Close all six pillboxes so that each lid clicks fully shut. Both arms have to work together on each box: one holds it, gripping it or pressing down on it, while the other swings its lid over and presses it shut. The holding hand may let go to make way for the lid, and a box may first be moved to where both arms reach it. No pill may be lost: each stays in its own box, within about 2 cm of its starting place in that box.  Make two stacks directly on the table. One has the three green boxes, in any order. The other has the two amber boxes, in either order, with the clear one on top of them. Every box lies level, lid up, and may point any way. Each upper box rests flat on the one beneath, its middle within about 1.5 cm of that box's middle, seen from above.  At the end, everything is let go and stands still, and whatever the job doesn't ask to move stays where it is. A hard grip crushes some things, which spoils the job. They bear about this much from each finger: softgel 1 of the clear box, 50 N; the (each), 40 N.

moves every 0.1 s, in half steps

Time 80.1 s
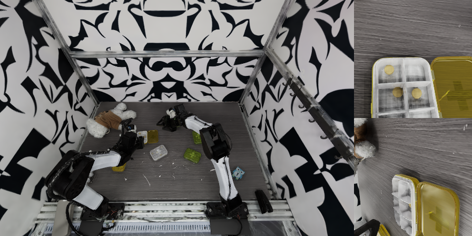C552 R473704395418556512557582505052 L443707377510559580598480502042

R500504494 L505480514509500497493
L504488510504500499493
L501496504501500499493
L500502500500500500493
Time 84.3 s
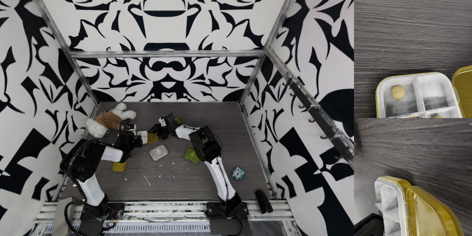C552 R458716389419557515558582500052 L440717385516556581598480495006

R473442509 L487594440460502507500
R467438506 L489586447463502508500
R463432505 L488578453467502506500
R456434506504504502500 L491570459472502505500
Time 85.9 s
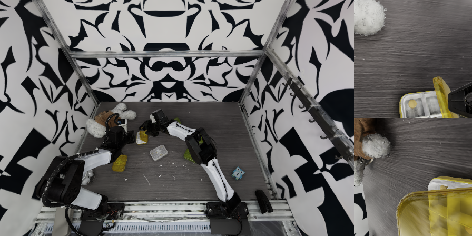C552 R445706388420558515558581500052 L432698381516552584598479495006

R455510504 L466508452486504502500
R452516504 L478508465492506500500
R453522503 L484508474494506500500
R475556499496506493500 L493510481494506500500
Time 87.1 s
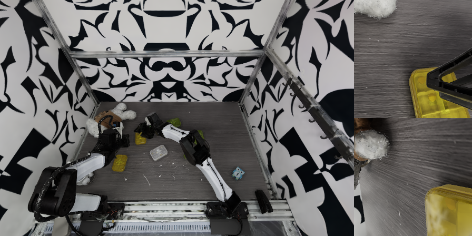C552 R437711387419557515557582500052 L427699375517556581598479494006

R527432513504504502500
R535432514506504500500
R539432512506504500500
R529440513507502502500
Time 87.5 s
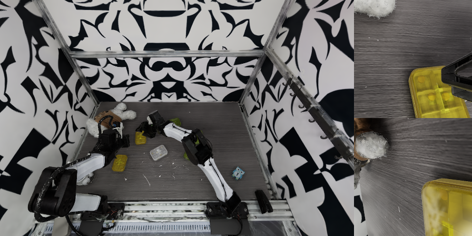C552 R441709387420559515559581498052 L427699375518556581598479493006

R514448509508500503500
R504456504507500504500
R500456500507498504500
R499454501507500504500
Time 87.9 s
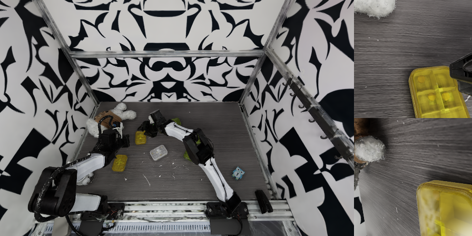C552 R443709388421559516560580498052 L427699375518556581598479493006

R497452503508500506500
R498454504508500506500
R498464504507500504500
R498482504
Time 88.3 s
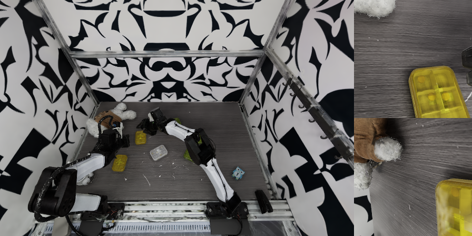C552 R442702388419557517558582500052 L427699375518556581598479493006

hold
R500506503
R499508501
R499506501
R499506501
R500506503
R500508503
R499508501
R500508500
R500508500
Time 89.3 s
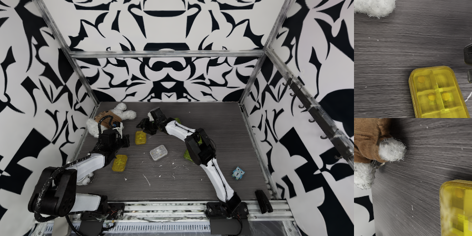C552 R442702389419556518557582501052 L427699375518556581598479493006

R501508501
R500508500
R500508500
R500508500
R501508501
R501508501
R514500495502496496500 L504500502497498500500
R527490488506494494500 L506502503493498501500
R564488469517484486507 L513504507483498502514
R602478453526476481507 L518504513474496505514
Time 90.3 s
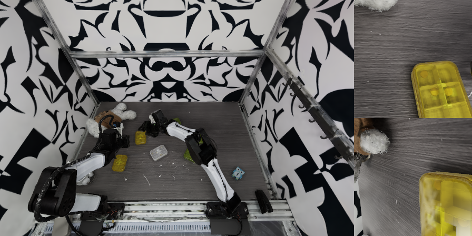C552 R448707385422561515562578504056 L427699375516560579598480495015

R630452445539466480516 L525504520467494506537
R641434446551460482513 L528518515459494509529
R643444439556454480520 L522532506452492510540
R645466429554450476514 L520536501449490510530
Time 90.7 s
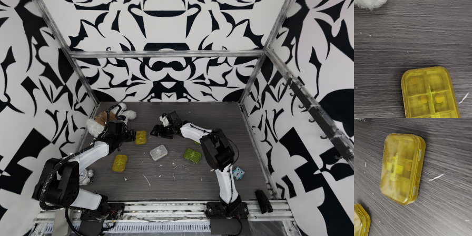C552 R471703377428567516569566530080 L432698380513571569599483498066

R643486424552448473514 L520536498449490510531
R646494422550448472507 L520536495447490511516
R648496423550448472500 L521536493447490511508
R648496423550446472500 L520536492446490513500
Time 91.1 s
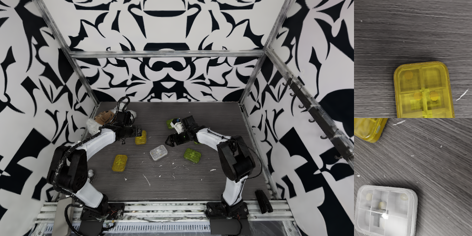C552 R493704368434573517568549555090 L435700383509583556599487503089

R646498425549446470500 L519534488446490513500
R646502422549448470500 L517534486446490513500
R636508423546450470500 L516532482449490513500
R626510424542452471500 L516532479450492514500
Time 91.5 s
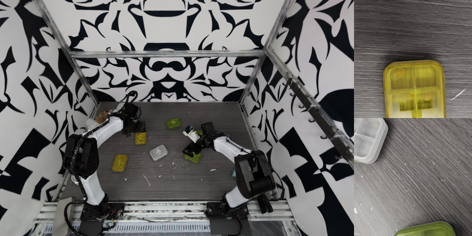C552 R520705357441578523558520579090 L439702386504593536599493509089

R599510436533458474500 L512530475454492513500
R581508443526462478500 L508528473462494512500
R551506455516470485500 L502526470469494511500
R532506461510478490500 L502522473474494508500
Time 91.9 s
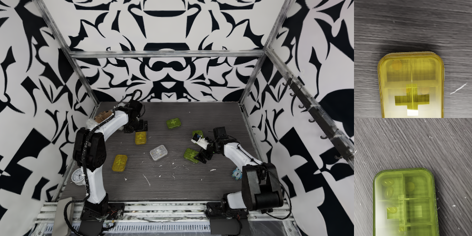C552 R532706353446580526546502589090 L441703386500597523599497511089

R514504468503486494500 L502518479481496507500
R505500470499492499500 L503516483486496505500
R502498476 L502516484489498505500
R501496477 L503516489489498505500
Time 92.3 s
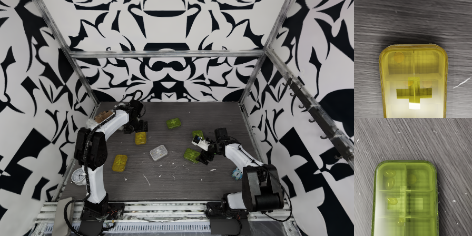C552 R533706352447580526542498591090 L441704384499598519599499512089

R501498477 L503514492491498505500
R501498477494500503500 L500510494494498503500
R502498482 L499504496
R499498487
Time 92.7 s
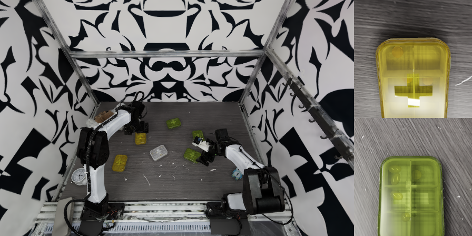C552 R534706350447581525542499591090 L441706383497599515599501512089

R497500491
R496498496
R496498498
R496496501
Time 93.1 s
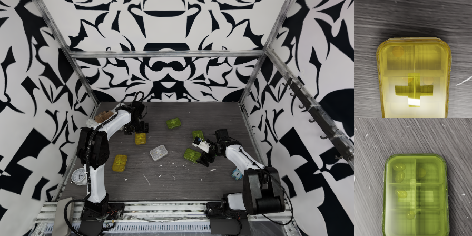C552 R534706349447581524542501591090 L441706383497599515599501513089

hold
hold
hold
hold
R487510510 L500510506
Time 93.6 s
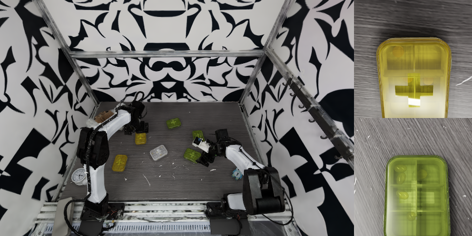C552 R534706348446581524542501591090 L441706383497599515599501513089

R477520516 L501522507
R464540526 L503540511
R454560530 L503560511
R460570530497504497500 L501574507499498501500
